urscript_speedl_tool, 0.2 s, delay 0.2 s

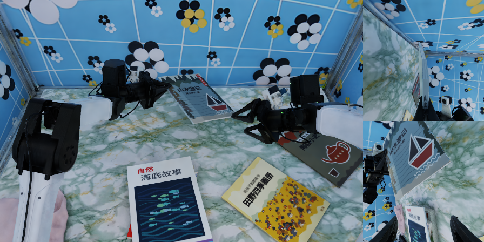R 172 571 525, -72 55 41, 58 81 -6, 69. L -44 575 688, 84 21 50, 20 -98 8, 4. Camera 716, 0 73 68, 100 0 0

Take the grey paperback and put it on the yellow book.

speedl(in_tool([0.003, 0.001, -0.018, 0.23, 0.08, 0.18]), a=5) # right
rq_move(74) # right
speedl(in_tool([0.027, 0.084, -0.068, -0.09, 0.14, 0.07]), a=5) # left
rq_move(255) # left
